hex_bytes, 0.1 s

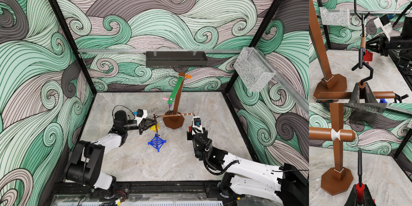R 225 659 424, 5 13 99, 98 -18 -2, 10. L 4 649 421, 99 1 14, 14 0 -99, 10. Camera 876, 0 76 65, 100 -1 0

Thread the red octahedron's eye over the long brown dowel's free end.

7F880180680A7FF7EDFFF800800800800800800FFF
